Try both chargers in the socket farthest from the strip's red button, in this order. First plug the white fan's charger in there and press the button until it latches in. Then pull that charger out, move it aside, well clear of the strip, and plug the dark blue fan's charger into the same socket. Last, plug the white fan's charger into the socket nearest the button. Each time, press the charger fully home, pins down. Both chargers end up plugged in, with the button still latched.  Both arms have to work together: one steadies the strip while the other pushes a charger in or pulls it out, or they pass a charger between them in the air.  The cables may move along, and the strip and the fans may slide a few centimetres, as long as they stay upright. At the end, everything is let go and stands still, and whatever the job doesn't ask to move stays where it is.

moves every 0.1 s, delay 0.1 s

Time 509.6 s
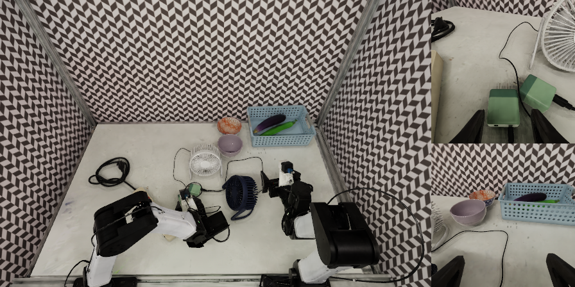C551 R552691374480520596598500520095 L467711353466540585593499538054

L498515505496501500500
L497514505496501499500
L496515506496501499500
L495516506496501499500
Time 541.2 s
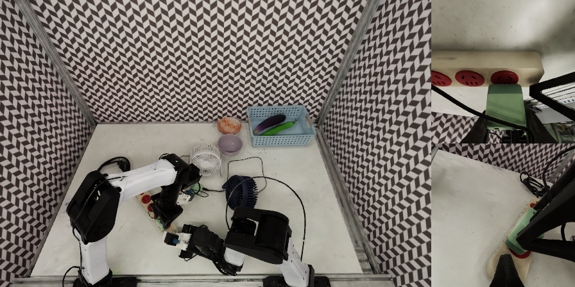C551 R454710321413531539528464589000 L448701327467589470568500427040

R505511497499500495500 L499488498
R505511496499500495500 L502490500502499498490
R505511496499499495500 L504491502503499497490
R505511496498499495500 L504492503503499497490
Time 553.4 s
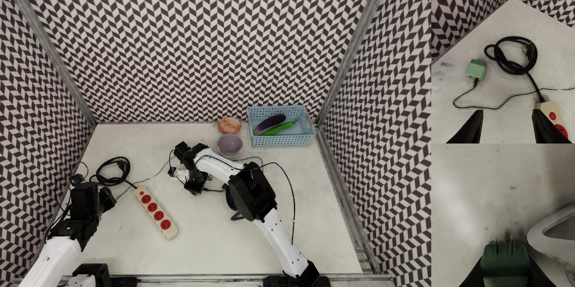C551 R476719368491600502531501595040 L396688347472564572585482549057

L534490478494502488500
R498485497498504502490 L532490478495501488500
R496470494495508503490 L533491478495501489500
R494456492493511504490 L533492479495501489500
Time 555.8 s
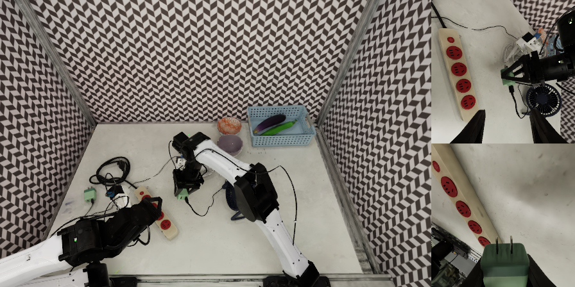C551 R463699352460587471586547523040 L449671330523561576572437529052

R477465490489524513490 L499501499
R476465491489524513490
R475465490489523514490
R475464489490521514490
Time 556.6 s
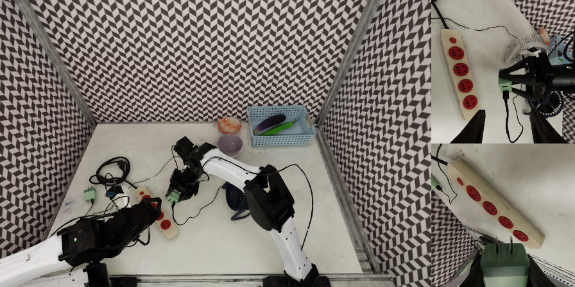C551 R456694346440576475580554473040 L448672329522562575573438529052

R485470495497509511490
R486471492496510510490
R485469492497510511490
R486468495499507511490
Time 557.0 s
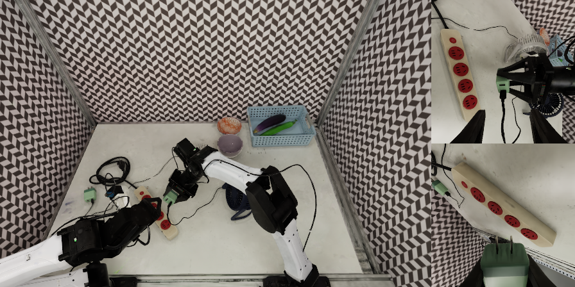C551 R454693345436573477575554461040 L448672329522562575573438529052

R488470497501503510490
R490472499503501509490
R492474498503499508490
R493474497503499508490
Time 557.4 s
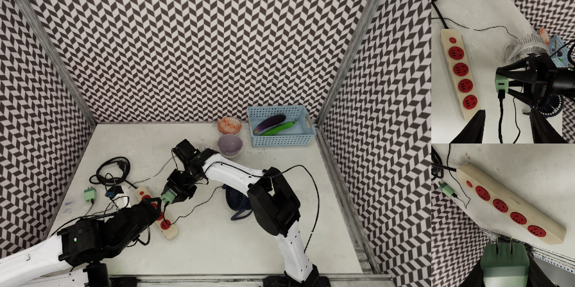C551 R453692345433571479571554455040 L448672329522562575573438529052

R493475497504498507490
R494477497503498507490
R496484497502499505490
R498493499
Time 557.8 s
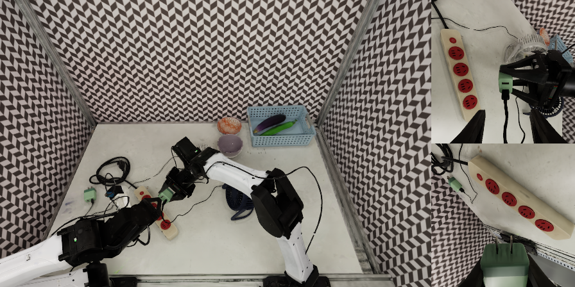C551 R451686345429568480568559457040 L448672329522562575573438529052

hold
R501505499
R501505499
R500504500
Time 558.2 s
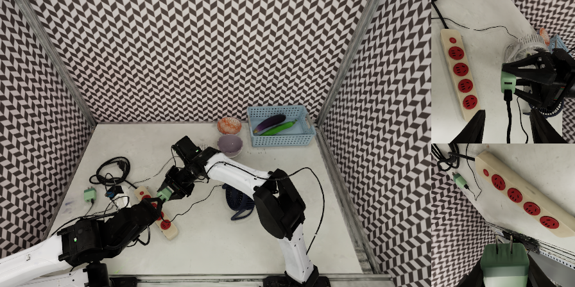C551 R451685345428566480567561458040 L448672329522562575573438529052

R500502500
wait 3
L506509510
L511518520
L511518518
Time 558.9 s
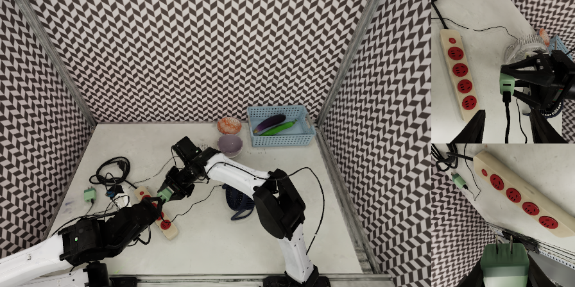C551 R451685344428566480567560458040 L449672331521562576572438530052

L514522517499503501500
L516520515499505499500
L514517516500504498500
L513519513500505499500
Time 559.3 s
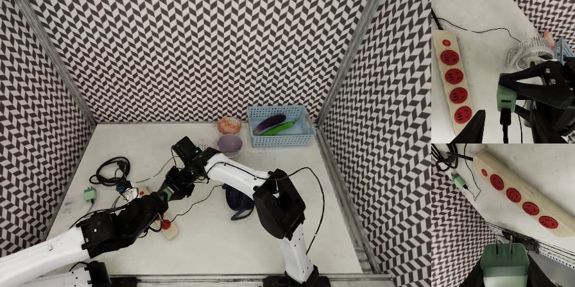C551 R451685344428566480567560458040 L451678338518563576573440533052

L512516511500505499500
L510514510500505499500
L507511506499504499500
L506511504499504500500
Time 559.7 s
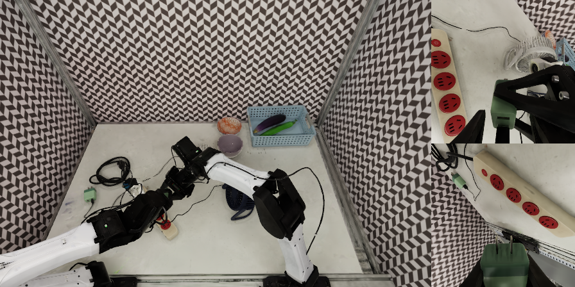C551 R451685344428566480567560458040 L453681342519562576573439532052

L505512503499504500500
L505514504499504501500
L504515505499504501500
L504514505499503501500
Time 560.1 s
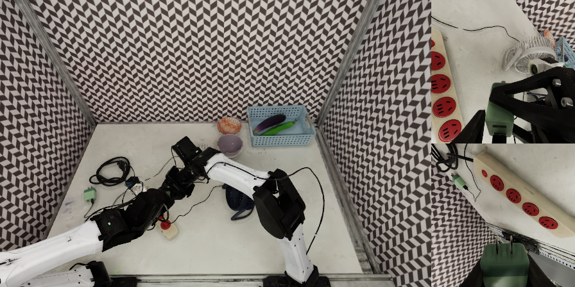C551 R451685345428567481567560457040 L455682344520562576573439531052

L503512504499503500500
L502509502
L501508500
R500500498 L500507500
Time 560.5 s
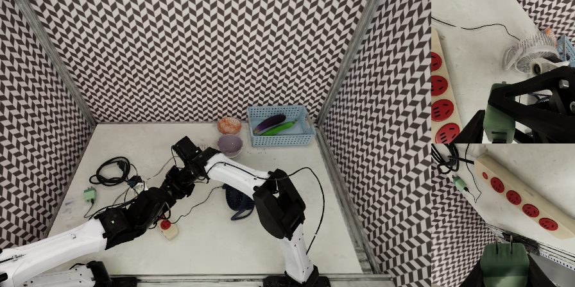C551 R451685345428567482567560457040 L455683345520562575573439531052

R500500498 L500508500
R500500498 L500508500
R499500497 L500507499
R499499497 L499507498499501501460
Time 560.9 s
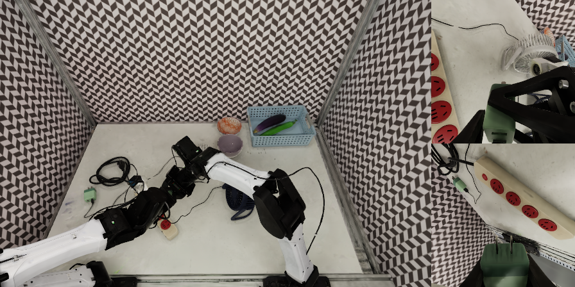C551 R451685346428568482567560457040 L456684345522561576573438529052

R498499496 L498506498498501502460
R498499498 L498505497498501502467
R498498499 L501501499499501501475
R498498499 L501501499499501501475
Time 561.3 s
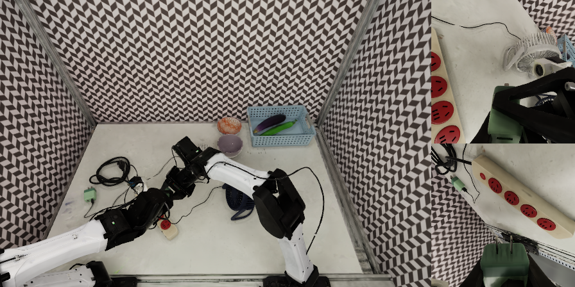C551 R452686345429568481568559457040 L455685345521562575573439530026

R498498499 L501501499499501501475
R498498499
R498498499
R498498499
R498498499
R498498499
R498498499
R498498499
R498498499
R498498499
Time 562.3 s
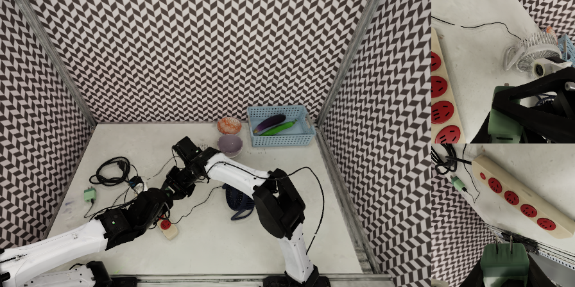C551 R452686345429567481568559457040 L455685345521562575573439530026

R499498499
R499498499
R499498499
R499498499
R499498500501499500521
R499498500501499500521
R499498500501499500519
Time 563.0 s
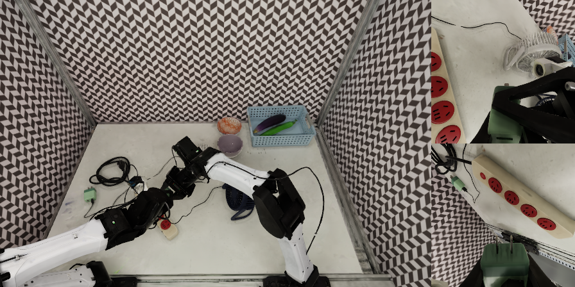C551 R451685344428566480568560458050 L455686345521564574574440530026

R503503507502502498500 L500495501502499497490
R505503511502504498500 L501493502503498496490
R505503511502504498500 L501493502502498496490
R504503510502504498500 L501494502502498497490
R504503509502504498500 L500494502502498497490
R503503507501503498500 L501494502502498497490
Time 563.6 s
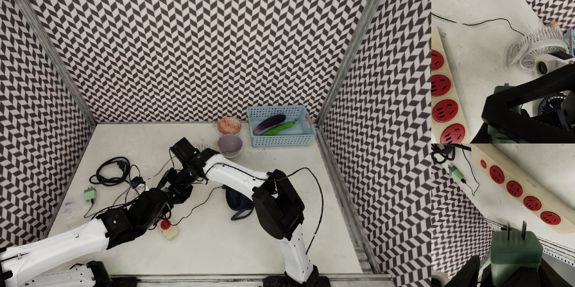C551 R450684342428565477568561459060 L455687344521565573576442530026

R513494509501503498500 L500494502502498497490
R524484510500502498500 L500496502502499498490
R534475508 L498500498495499500490
R539466503 L497504494487499501490
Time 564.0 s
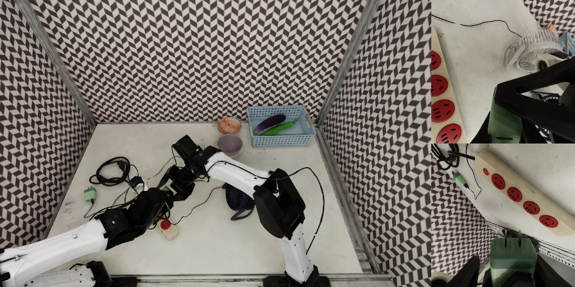C551 R453684346428566480567560458060 L455686345522563574574440530026

R531467495 L497505493486499501490
R530465487500497500500 L498507492483500502490
R532467483499497500500 L497513488480501503490
R533471482498497499500 L496515487480501504490
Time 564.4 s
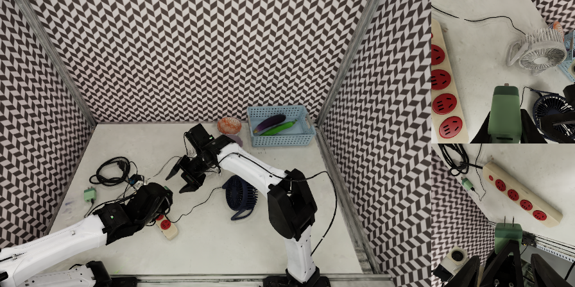C551 R462675349428567483567561457060 L455685344521570568573442537026

R535468483498497500500 L496514485479501504490
R537468482498497500500 L496514484478501503490
R534470482498497500500 L496513485478501503490
R535467480498497500500 L495512484478501503490
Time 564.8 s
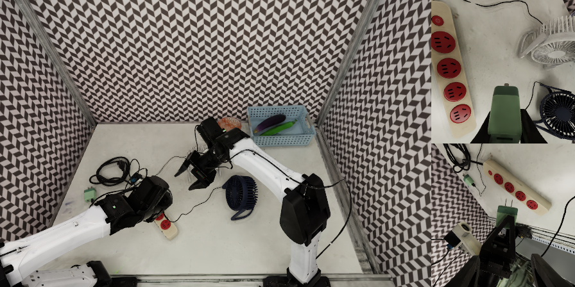C551 R471666347428567483567561457060 L454687342520580556573450546026

R535467480498496500500 L495512482477502503490
R534468480497496500500 L495512482478502503490
R525478481497496500500 L495513481476502503490
R515489482496496500500 L495514478473502504490
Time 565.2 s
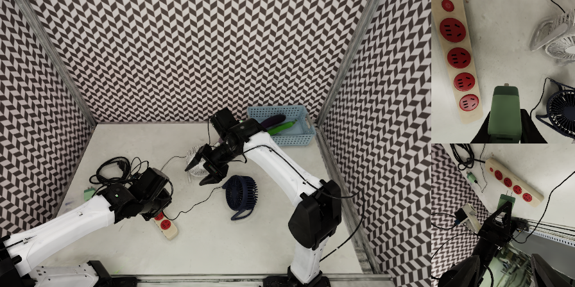C551 R480657346428567484566562458060 L454688340519589542573459554026

R508496483496497500500 L494514477470501504490
R505497486497497500500 L494514475469502503490
R504497487498497500500 L492515473469502503490
R504497487498498500500 L492515471470503503490
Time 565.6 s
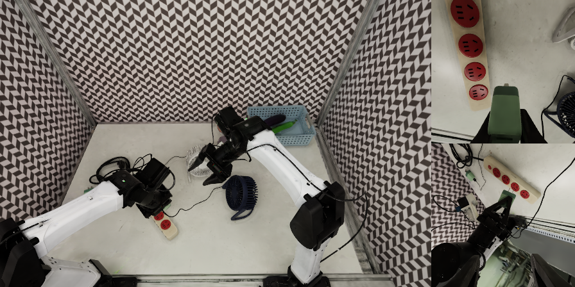C551 R482656345428567482567561458060 L453691338517596521573473563026

R504496490 L494512474475503503490
R503497492 L495509476479503502490
R502501495 L495508479482503502490
R501505498 L495508480482502502490
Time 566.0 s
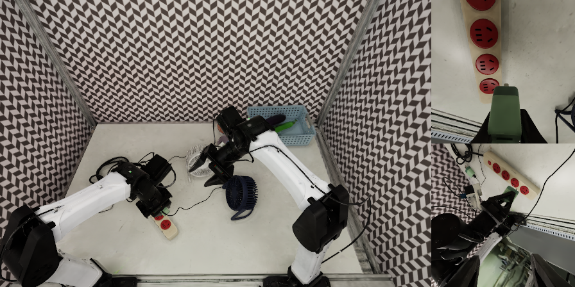C551 R483653342428567482567562459060 L452694335516599504573486567026

R500505500 L494509481482502502490
R499503501 L495509481483502502490
R499502501 L495506483485502502490
R499502502 L496503484488502502490
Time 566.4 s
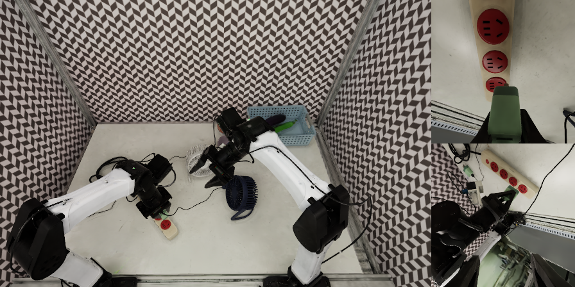C551 R483654342428567481568561458060 L451697333515599494573493568026

R500502502 L496501486490502501490
R499502502 L496500487491502501490
R499502501 L496500488492502501490
R499502501 L496500488492501502490
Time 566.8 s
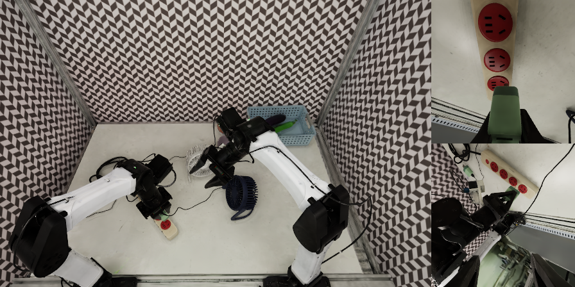C551 R483654342428567481568561458060 L451697332515598491574495567026

R500502502 L496501489493501502490
R499501502 L496501491494501502490
L497501494496500501490
L499500497
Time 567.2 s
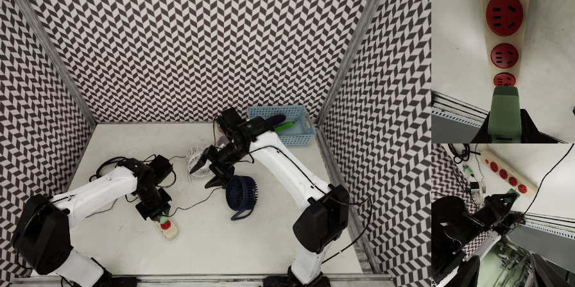C551 R483654342428567481568561458060 L450698330514598485575500566026

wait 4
L501503498
L501506496500500501490
L501507495
L500510495499500502490
L500512493
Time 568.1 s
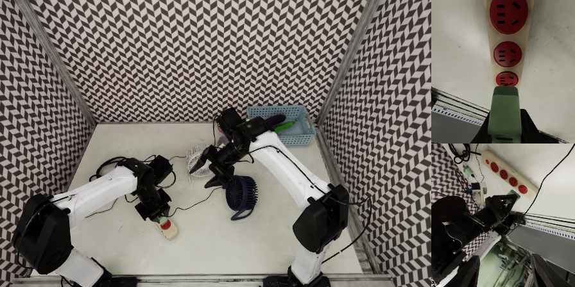C551 R483654342428567481568561458060 L450698329514598483575501566026

L499512494
L499513495
L499513497
L499512497
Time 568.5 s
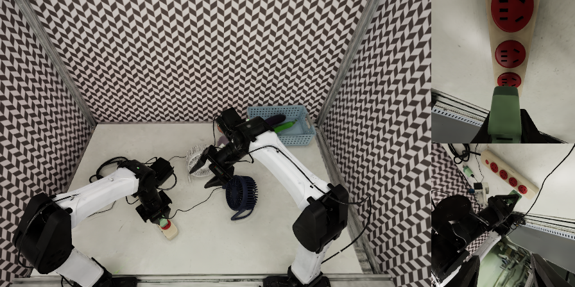C551 R483655342428567481568561458060 L450700328513598483575502566026

L499510497
L499507497
L499506497
L499506497
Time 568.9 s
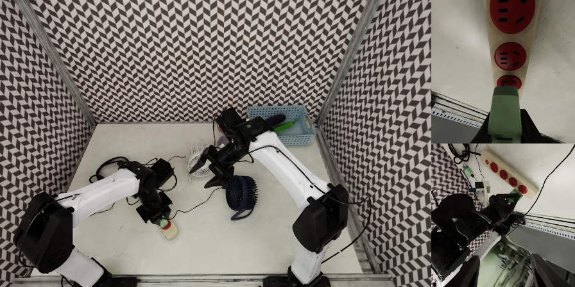C551 R483655342428567481568561458060 L451701328513598483575502566026

L499505497
L499503499
hold
hold
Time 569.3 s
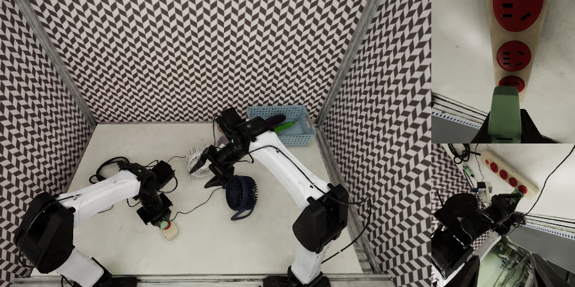C551 R483655342428567481568561458060 L451702327513598482575502566026

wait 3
L500502500
L500505499
L499506500
L499506500
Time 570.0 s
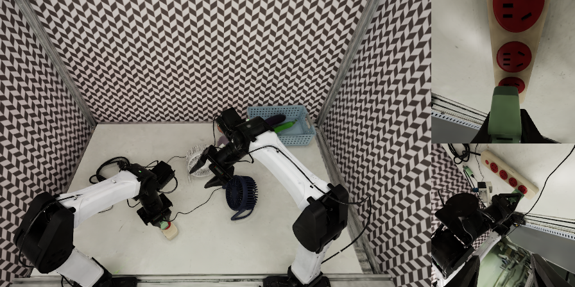C551 R483655342428567481568561458060 L450703327513598482575502567026

L500504502
L499503503
L499503503
L498503503
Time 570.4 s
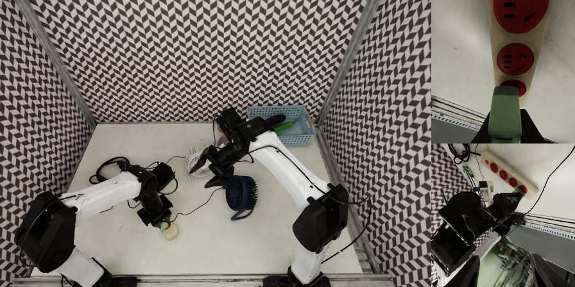C551 R483655342428567481568561458060 L450704327513598482575502567026

L498505501500501501490
L497507500499501502490
L497507500
L496509498
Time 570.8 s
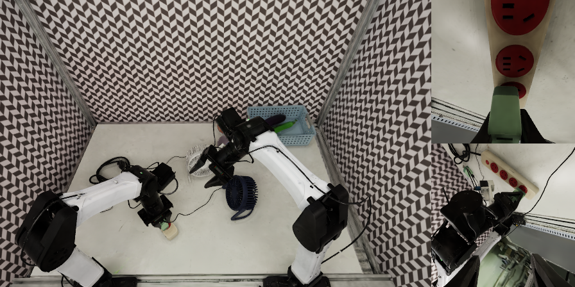C551 R483655342428567481568561458060 L451705327513598482575502567026

L496511497499501503490
L495511497499501503490
L495511498499500503490
L495510497499500503490
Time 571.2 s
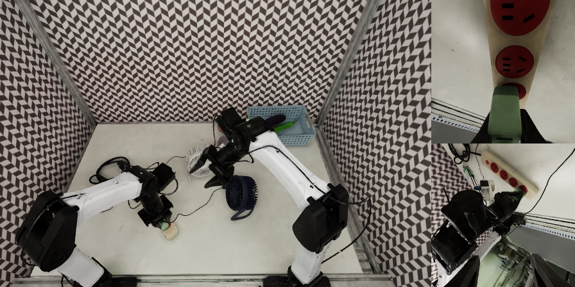C551 R483655342428567481568561458060 L451705327513598482575502567026

L495510497499500503490
L495510497498500503490
L495507498498500503490
L496506498498500503490
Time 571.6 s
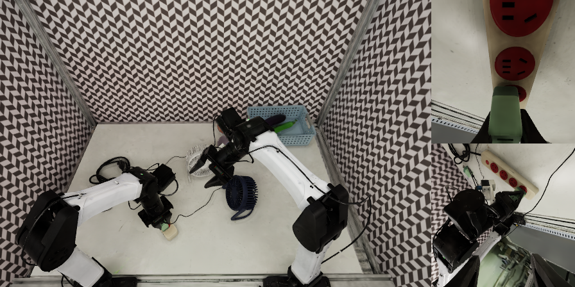C551 R483655342428567481568561458060 L450706327513598482575502567026

L495506498498500503490
L495506498499500503490
L496506498498500503490
L496506498498500503490
L495506498499500503490
L495506498499500503490
L496506498498500503490
L496506498498500503490
L498503499499500501531
L500500500500500500531
L500500500500500500526
L502497502
L499477506
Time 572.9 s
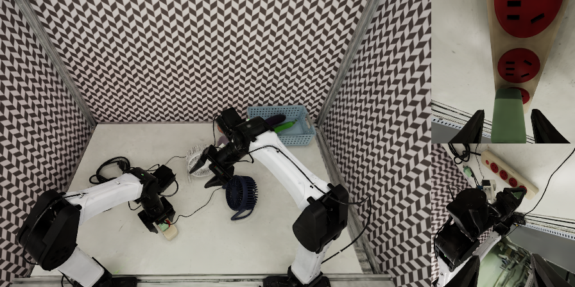C551 R483655342428567481568561458060 L450707326512598481575504567055

L497458509
L485448515507502502500
L472447517512504505500
L456463512517506509500
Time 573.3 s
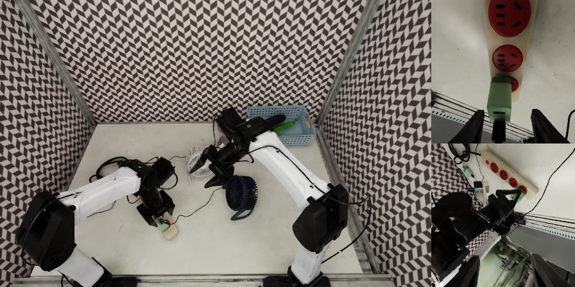C551 R483655342428567481568561458060 L449699330512598485574502567055

L450476511520508512500
L463487508516507510500
L463493511516508511500
L461495517520508511500
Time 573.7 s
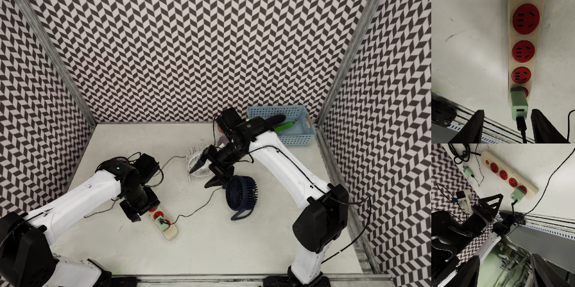C551 R483655342428567481568561458060 L437693332502600500577499564055

L468494516517507508500
L467491519521508509500
L465491523523509510500
L457493523526509512500
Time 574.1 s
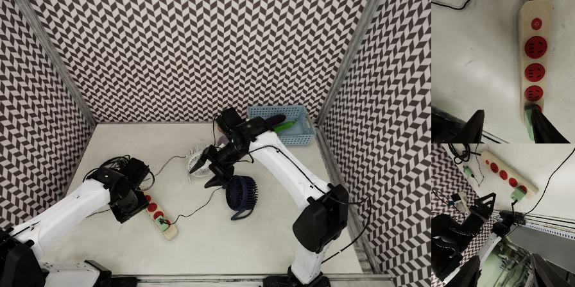C551 R483655342428567481568561458060 L427694334493599513580498559055

L453490526528509513500
L469488525523509510500
L470486527523509511500
L467487528525510512500
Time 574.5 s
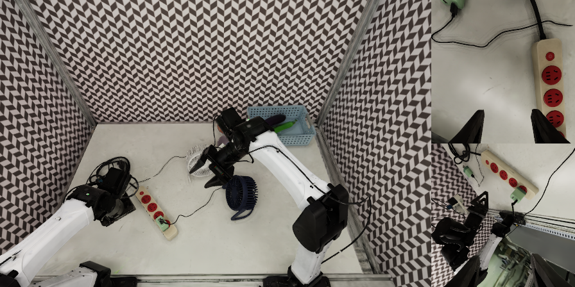C551 R483655342428567481568561458060 L414695336484593532584496554055

L457489528527510514500
L455487530529510515500
L470482530524510512500
L472483532525511512500
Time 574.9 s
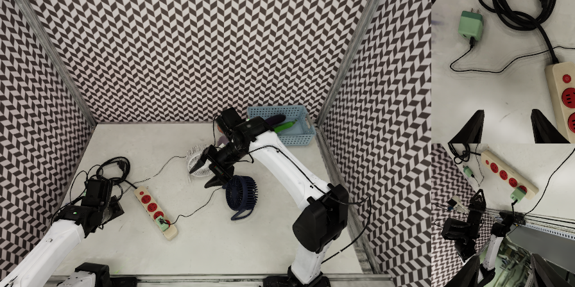C551 R483655342428567481568561458060 L401698338476584548587496550055

L471485533526512512500
L473488529524510510500
L474488531524512511500
L474486536527513511500
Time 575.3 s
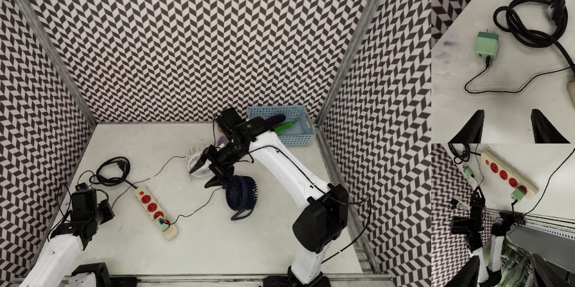C551 R483655342428567481568561458060 L391703341471575559589498546055

L479484532523511510500
L480482532523511510500
L482478534524512511500
L478478532525510511500
